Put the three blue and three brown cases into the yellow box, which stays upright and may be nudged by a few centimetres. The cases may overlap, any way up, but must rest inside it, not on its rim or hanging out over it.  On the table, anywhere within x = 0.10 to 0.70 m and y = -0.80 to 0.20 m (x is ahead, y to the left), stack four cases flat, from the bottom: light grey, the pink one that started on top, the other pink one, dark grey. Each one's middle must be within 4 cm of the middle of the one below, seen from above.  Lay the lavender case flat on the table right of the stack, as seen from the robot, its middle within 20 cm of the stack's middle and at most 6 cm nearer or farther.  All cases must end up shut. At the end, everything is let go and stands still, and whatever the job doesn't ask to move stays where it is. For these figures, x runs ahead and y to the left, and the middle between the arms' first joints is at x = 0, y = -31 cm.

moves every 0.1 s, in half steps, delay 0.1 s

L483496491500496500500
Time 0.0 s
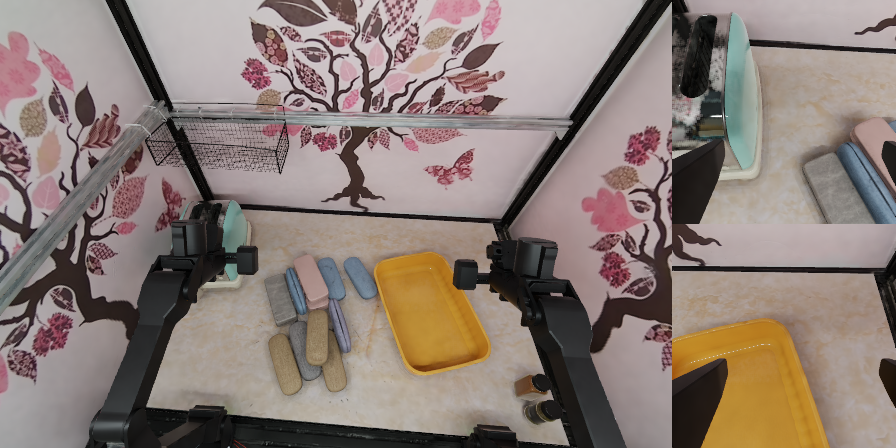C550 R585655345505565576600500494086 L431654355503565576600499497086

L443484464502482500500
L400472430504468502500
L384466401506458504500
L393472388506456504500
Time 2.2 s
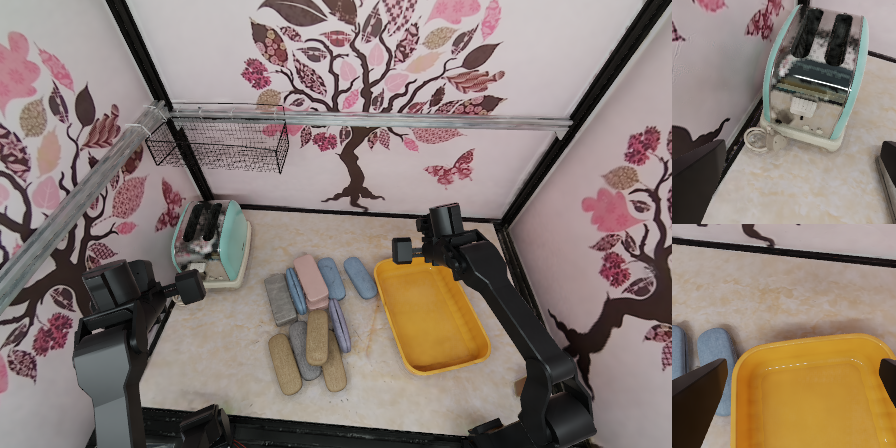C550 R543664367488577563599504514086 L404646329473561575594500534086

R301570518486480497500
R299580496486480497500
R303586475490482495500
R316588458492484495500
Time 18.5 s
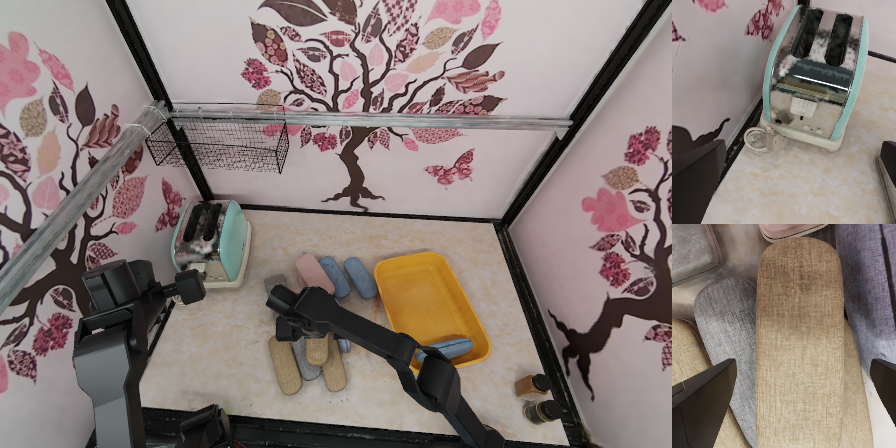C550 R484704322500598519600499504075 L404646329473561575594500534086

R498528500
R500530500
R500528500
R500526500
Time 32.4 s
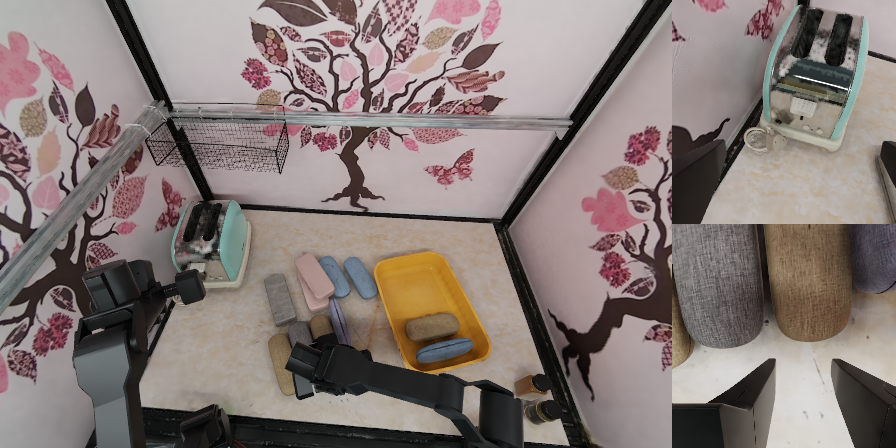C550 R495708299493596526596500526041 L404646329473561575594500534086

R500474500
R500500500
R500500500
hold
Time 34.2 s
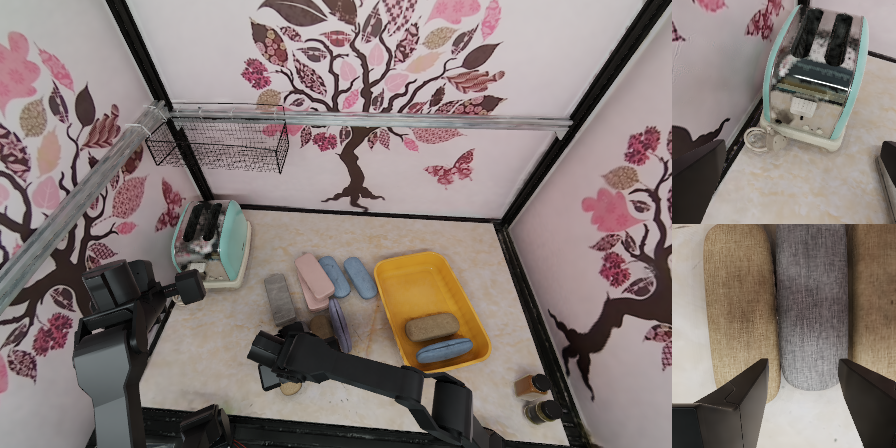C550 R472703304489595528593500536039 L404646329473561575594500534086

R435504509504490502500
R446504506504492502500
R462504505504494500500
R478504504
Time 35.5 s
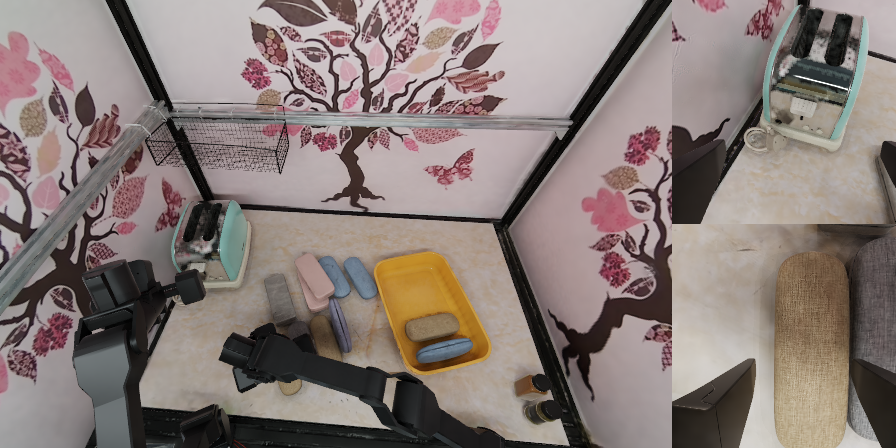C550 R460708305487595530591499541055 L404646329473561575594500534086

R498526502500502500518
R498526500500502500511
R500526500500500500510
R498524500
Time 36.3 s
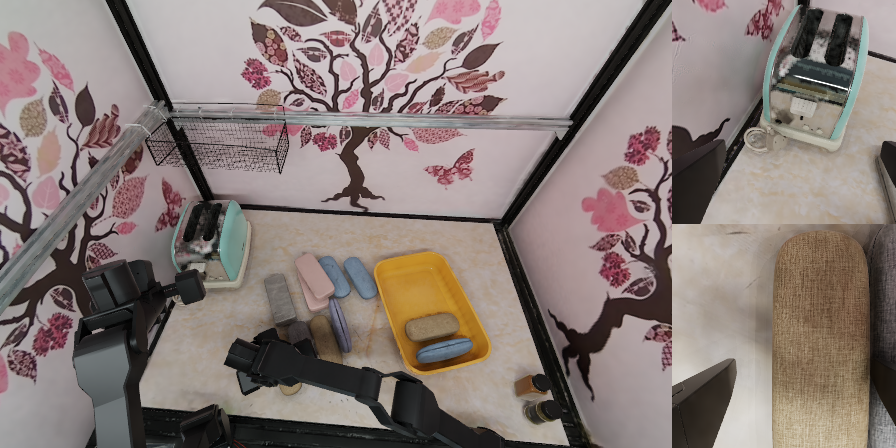C550 R459716306487594530591499541076 L404646329473561575594500534086

R481504493
R481504491
R481506489
R481506489
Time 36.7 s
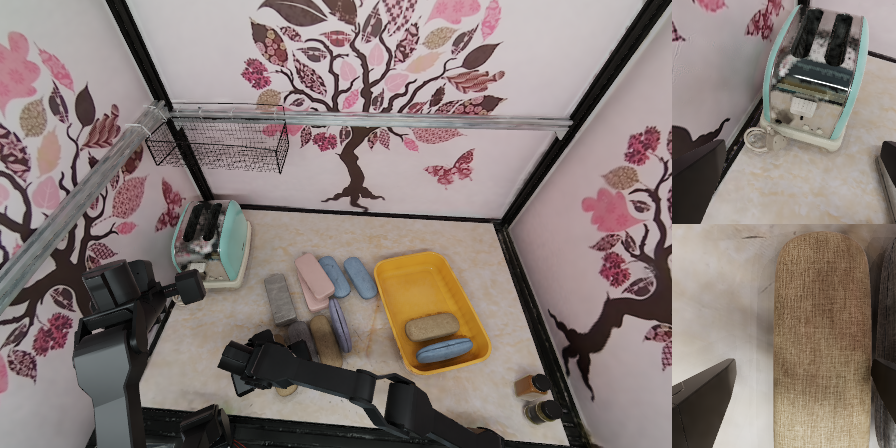C550 R455716305487594531591499541076 L404646329473561575594500534086

R498506496
R514504503
R516514505
R510516503
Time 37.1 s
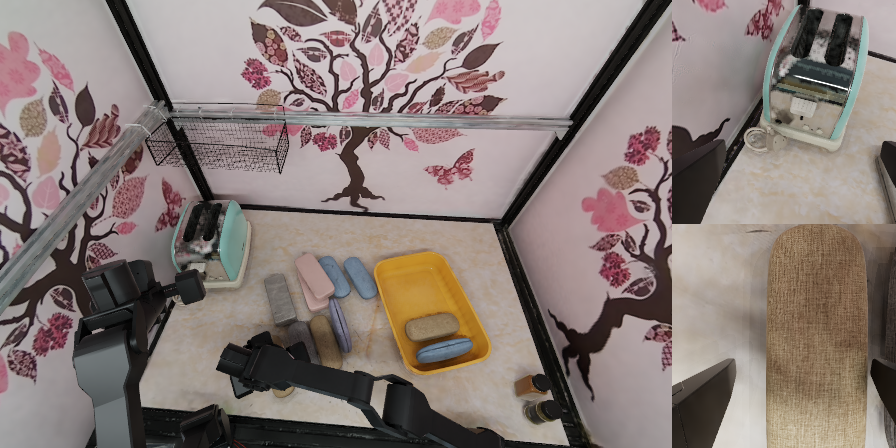C550 R456718304487595530591499541076 L404646329473561575594500534086

R504518504
R502522500
R500518500
R500516498
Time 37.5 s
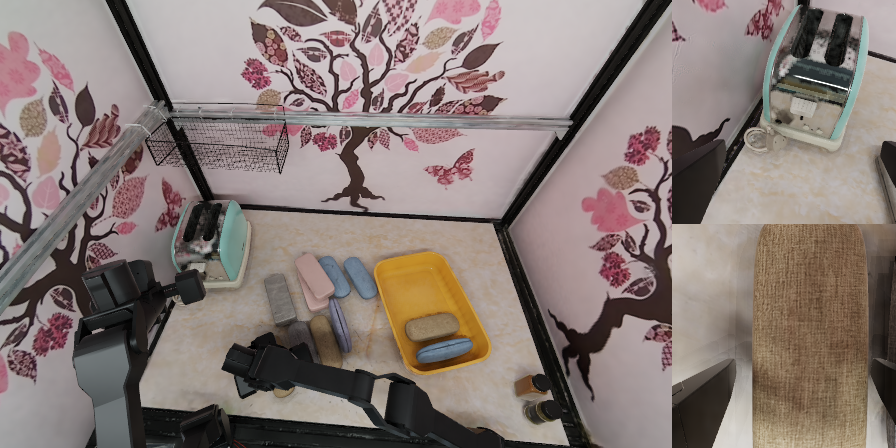C550 R457721305487594530591499541076 L404646329473561575594500534086

R500508498500500500463
R500504498500500500463
R500500500500500500477
R500500500500500500485
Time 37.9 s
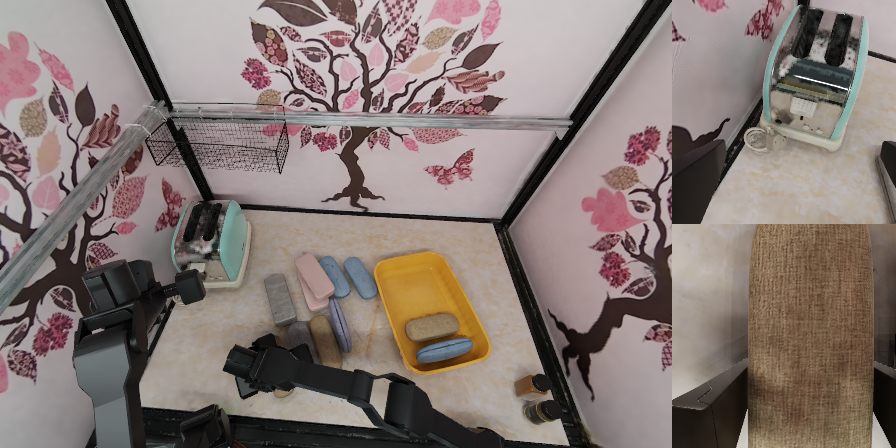C550 R457722305487594530591499541056 L404646329473561575594500534086

R500500500500500500485
R500500500500500500485
R500488500
R500476500
R500470500
R500468500
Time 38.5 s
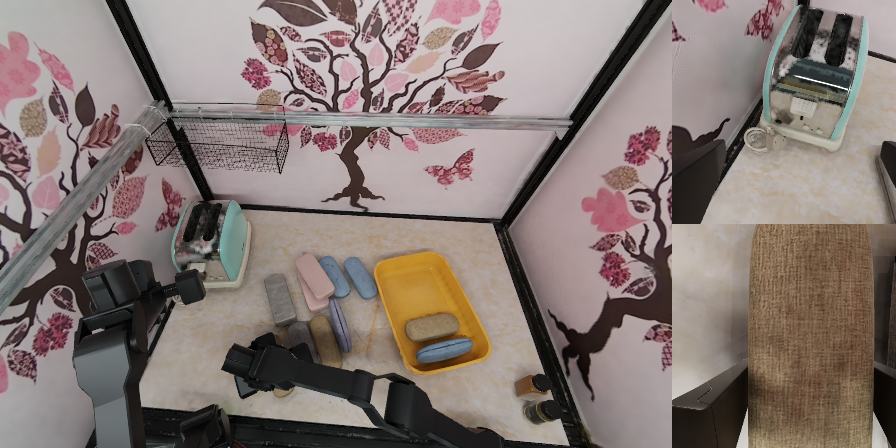C550 R457719305487595530591499541056 L404646329473561575594500534086

R500470500
R500468500
R500468500
R500468500
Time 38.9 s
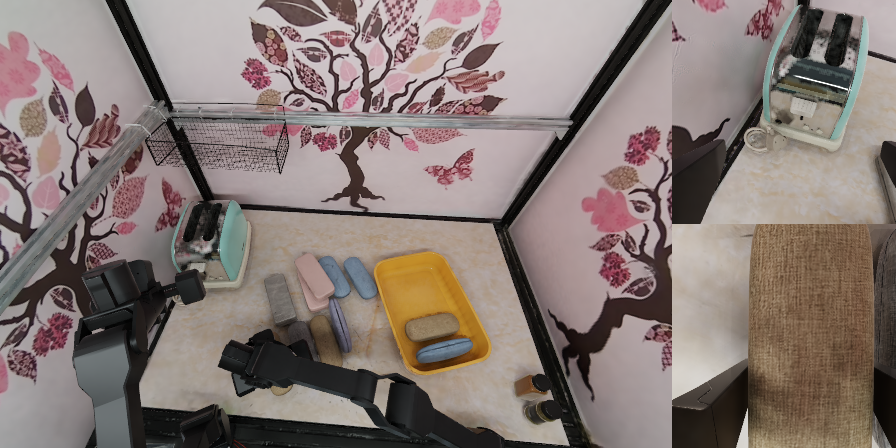C550 R457713305487595530591499541056 L404646329473561575594500534086

R500480500
R500494500
hold
hold
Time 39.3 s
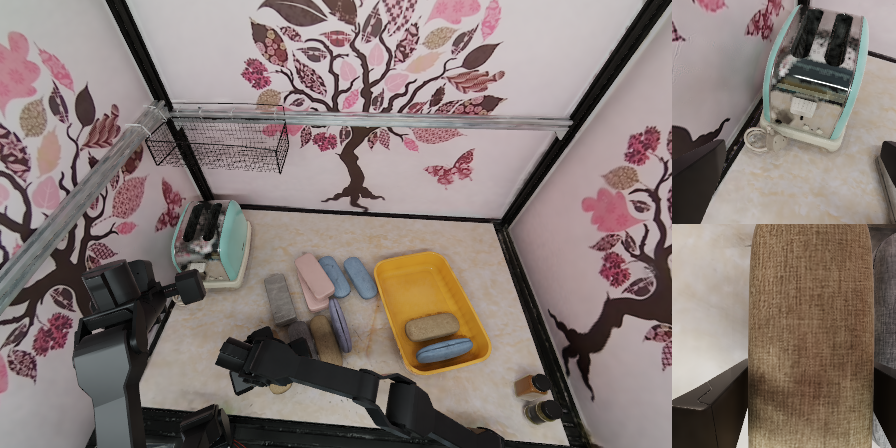C550 R457711305487595530591499541056 L404646329473561575594500534086

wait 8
R507500510
R523494536498502498490
R548490573498504498490
R576484604498508498490
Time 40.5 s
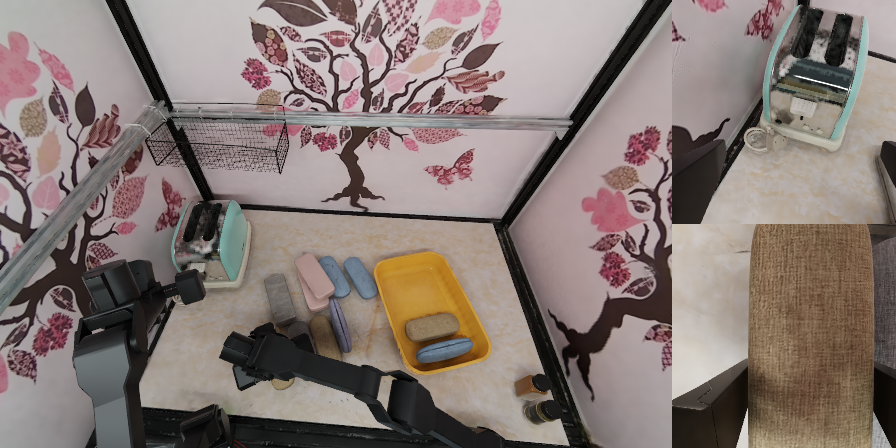C550 R461710311488595529592499539056 L404646329473561575594500534086

R604482624498508498490
R629478632498508498490
R653478631500508500490
R670478621500510500490
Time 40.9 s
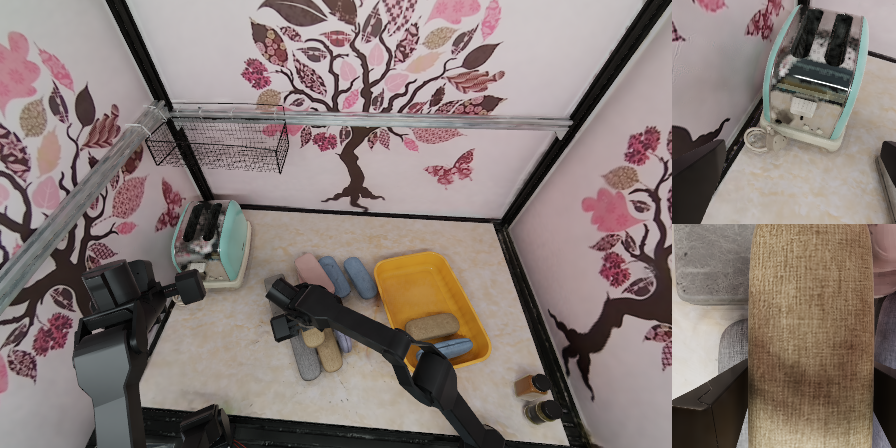C550 R486705337491596528594499533056 L404646329473561575594500534086

R683482606500510500490
R687484584502510500490
R683488560502508500490
R668490539502508500490
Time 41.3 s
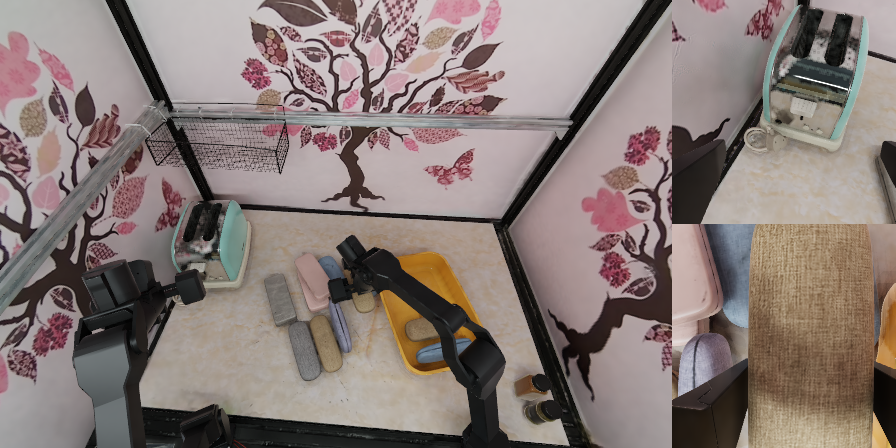C550 R523702356492595529596500526056 L404646329473561575594500534086

R650492522504508500490
R623496510504506500490
R588498501
R552498498
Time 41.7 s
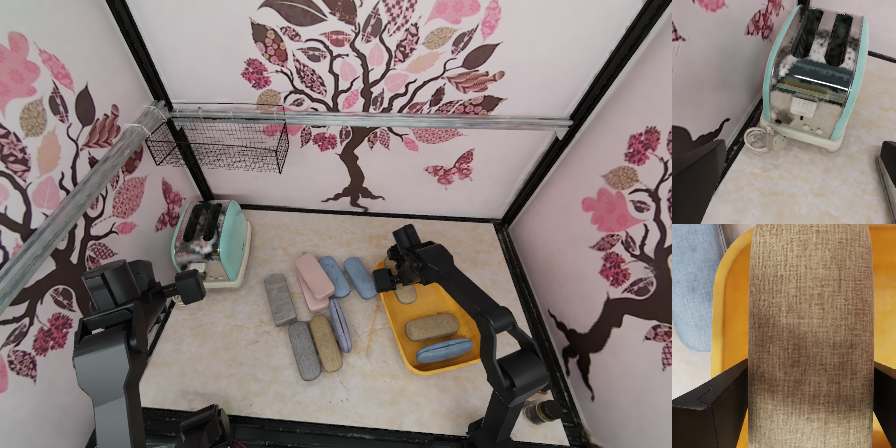C550 R549700359493595531598500522056 L404646329473561575594500534086

R520498498
hold
hold
hold
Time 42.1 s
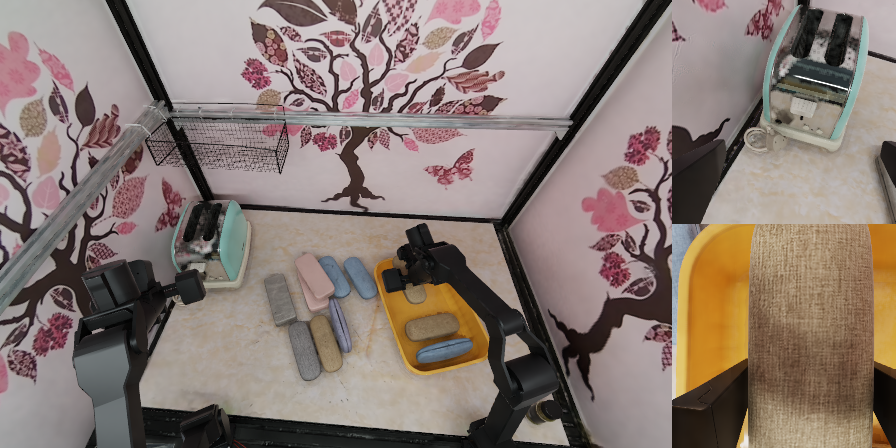C550 R551700359493595531597500522056 L404646329473561575594500534086

hold
R498512500
R500524500
R500530500
R500530500
R500530500
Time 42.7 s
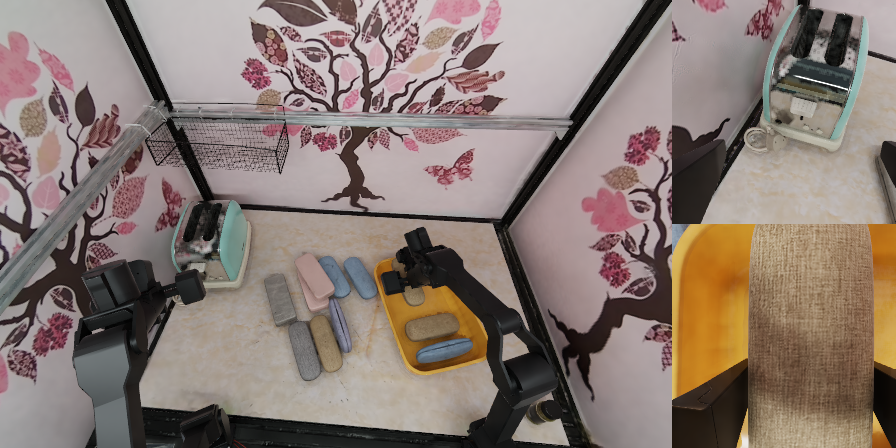C550 R551705359492595531597500523056 L404646329473561575594500534086

R500530500
R500530500
R500530500
R500532500
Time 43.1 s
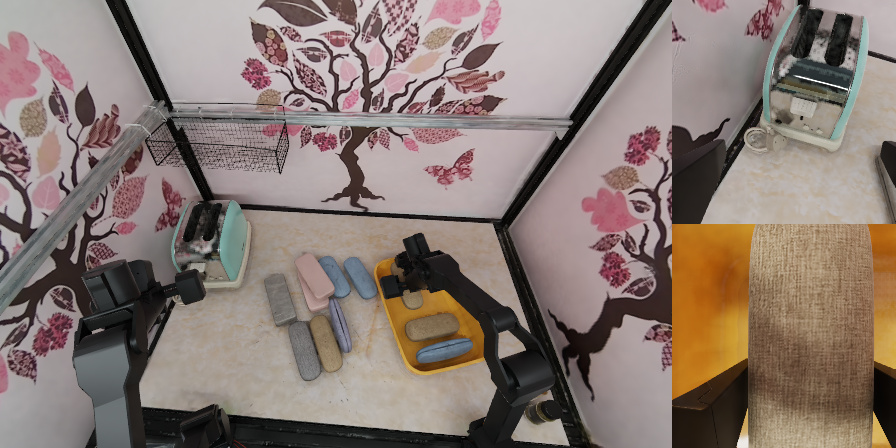C550 R551711359492595531597500523056 L404646329473561575594500534086

R500532500
R500530500
R500528500
R500528500
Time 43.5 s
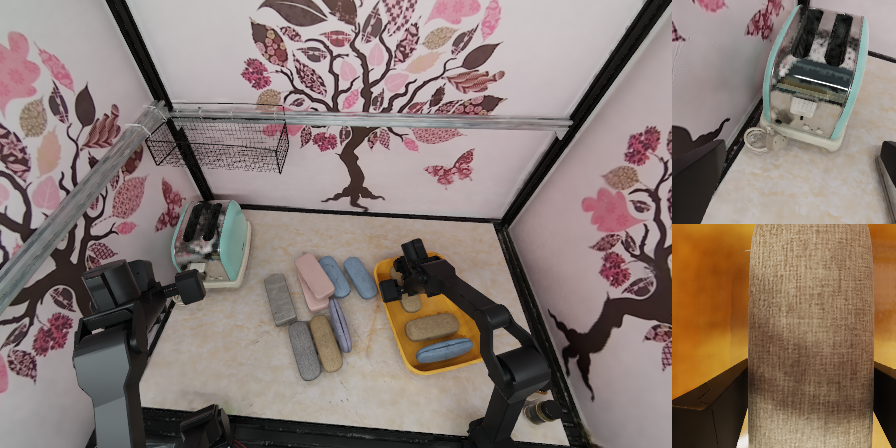C550 R551716359492595531597500523056 L404646329473561575594500534086

R500528500
R500524500
R500520500
R500512500500502500514
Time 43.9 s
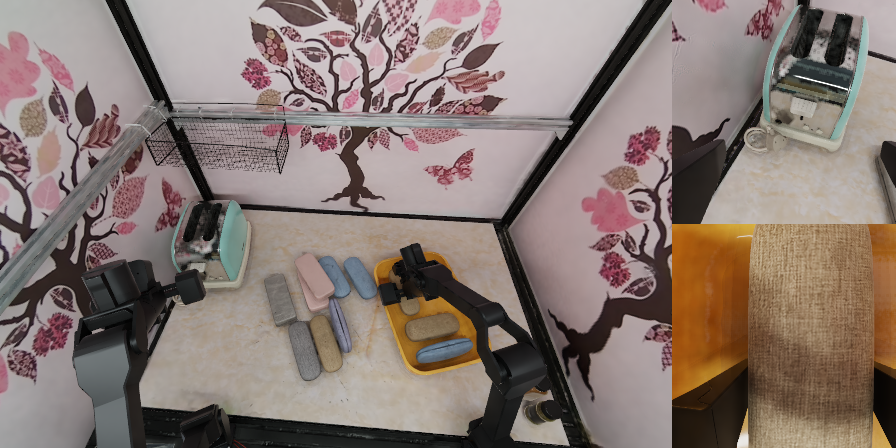C550 R551721359492595531597500523056 L404646329473561575594500534086

R500504498500502500514
R502502498500500500512
hold
hold
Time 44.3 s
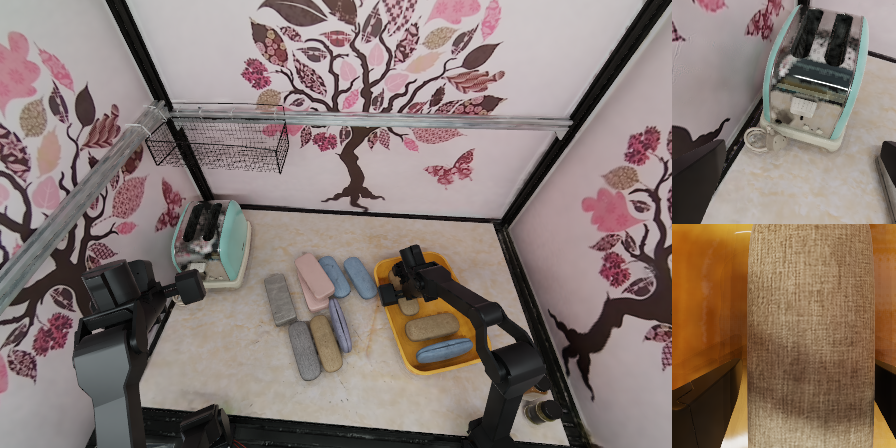C550 R551721359492595532598500522068 L404646329473561575594500534086

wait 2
R500490500
R500478498
R500470500
R500468500
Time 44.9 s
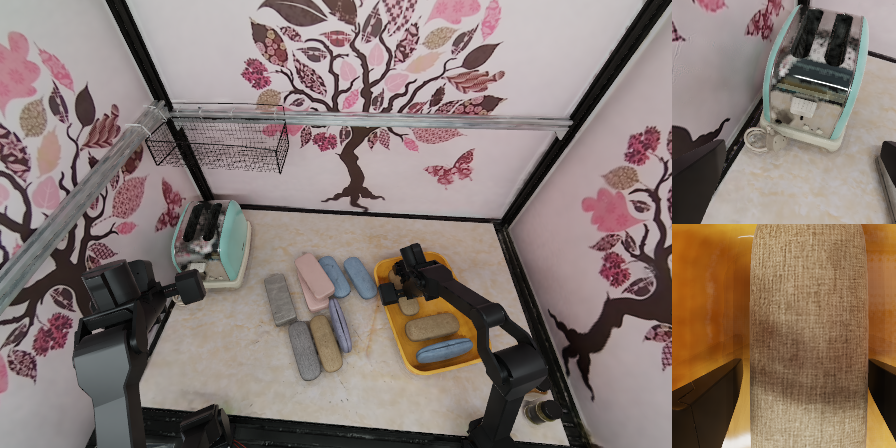C550 R551718359492595532598500522068 L404646329473561575594500534086

R500470500
R500470500
R500470500
R500470500
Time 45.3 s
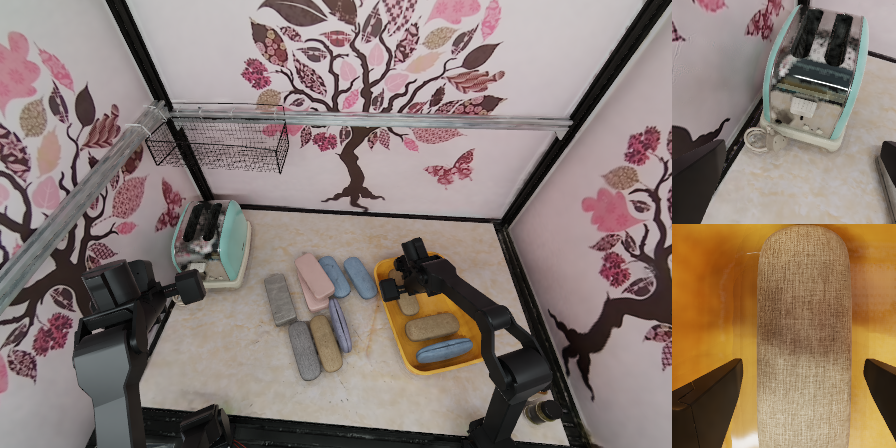C550 R551712359492595532598500522068 L404646329473561575594500534086

R502470500500500500506
R500470500500500500506
R500468500500500500509
R500470500500500500505
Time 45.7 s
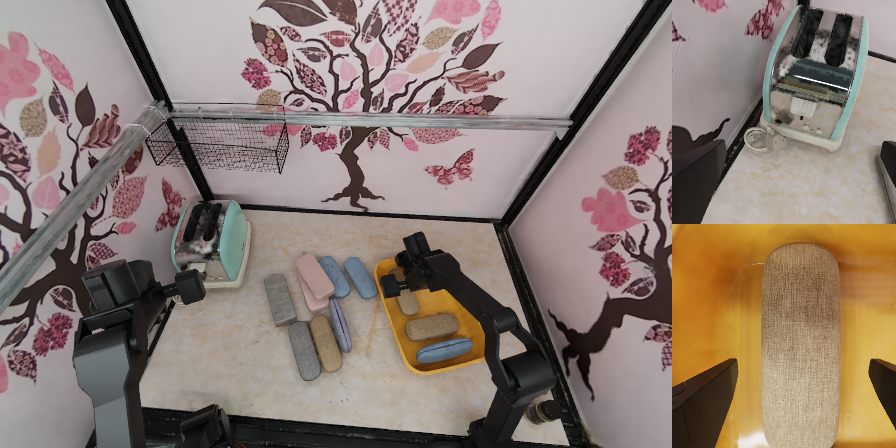C550 R551706359493595531598500522075 L404646329473561575594500534086

R500470498500500500510
R500470498500500500507
R502482500
R502494502
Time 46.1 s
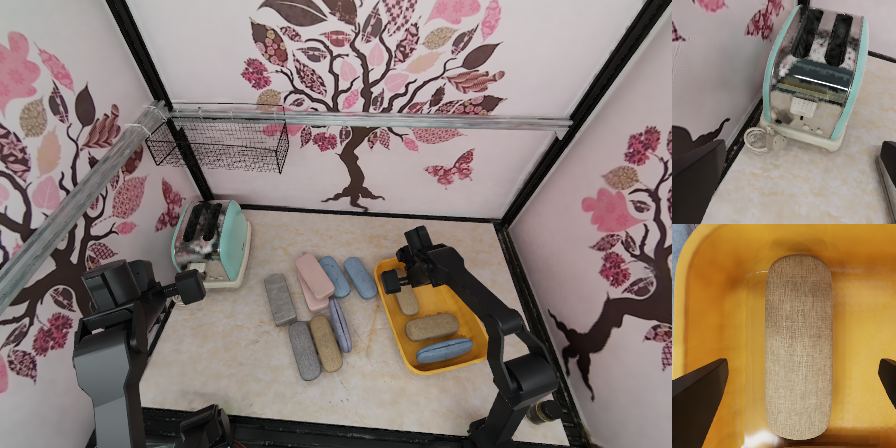C550 R551701359492595531598500522085 L404646329473561575594500534086

hold
hold
R473500512506496500500
R406498535520484502500
R317494550535470507500
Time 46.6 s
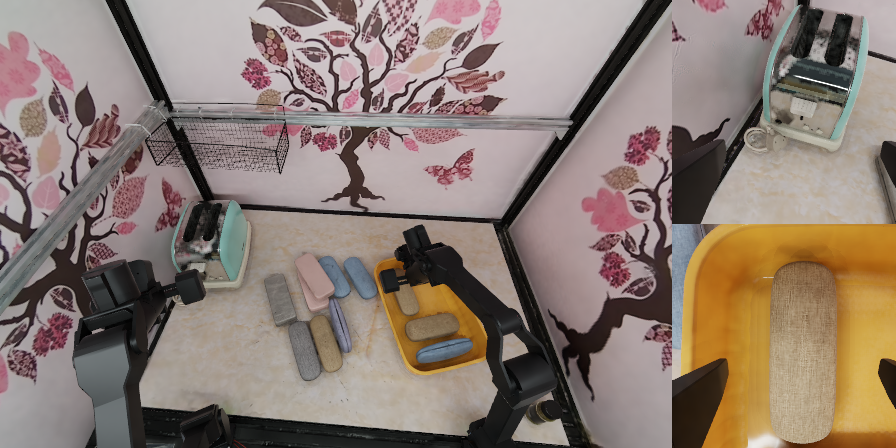C550 R544701362491593536596499527085 L404646329473561575594500534086

R250488541543462515500
R226484509544462521500
R256482479536466521500
R337486473523478516500
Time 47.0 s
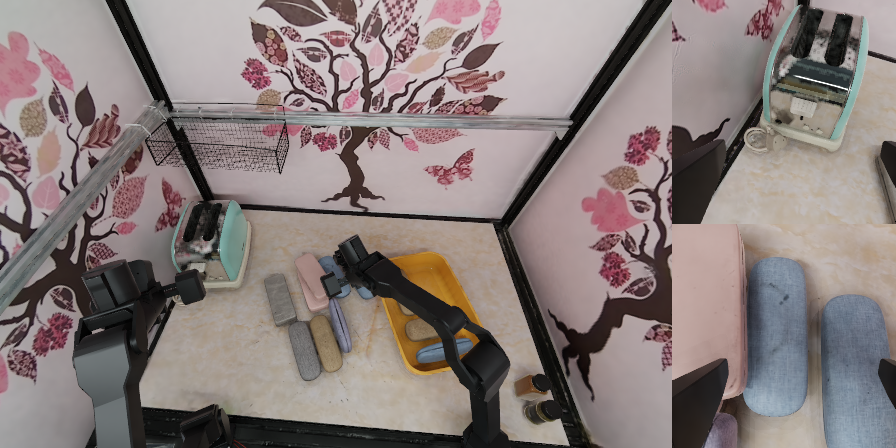C550 R492700364468577555586500551085 L404646329473561575594500534086

R435494487511492507500
R492498501
R502500504
hold
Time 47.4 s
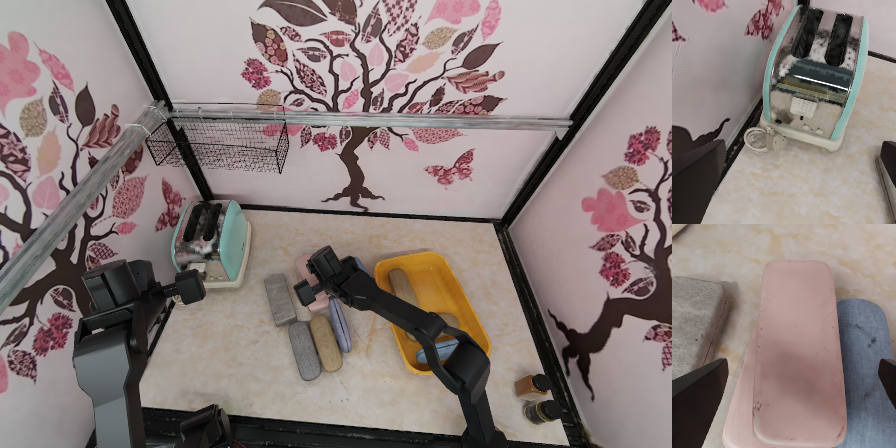C550 R484699363464574557584500554085 L404646329473561575594500534086

hold
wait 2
R496508504
R493516513
R489522515
